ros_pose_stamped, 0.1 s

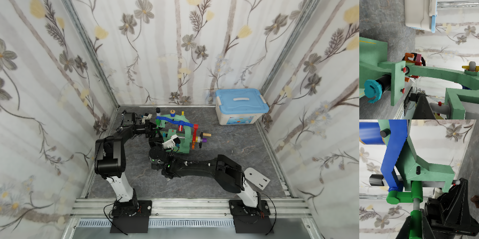R 308 178 263, 99 11 2, 2 -2 -100, 13. L 391 176 181, 20 -96 -17, 2 -17 99, 0. Camera -126 60 897, 63 0 -78, 0 -100 0
right_pose: {position: {x: 0.3081, y: 0.1776, z: 0.2627}, orientation: {x: -0.528, y: 0.459, z: -0.482, w: 0.527}}
right_gripper: {position: 0.0135}
left_pose: {position: {x: 0.3906, y: 0.1764, z: 0.1808}, orientation: {x: 0.761, y: 0.075, z: 0.070, w: 0.640}}
left_gripper: {position: 0.0000}

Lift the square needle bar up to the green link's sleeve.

right_pose: {position: {x: 0.3112, y: 0.1778, z: 0.2606}, orientation: {x: -0.527, y: 0.461, z: -0.482, w: 0.528}}
right_gripper: {position: 0.0000}
left_pose: {position: {x: 0.3905, y: 0.1766, z: 0.1806}, orientation: {x: 0.761, y: 0.075, z: 0.070, w: 0.640}}
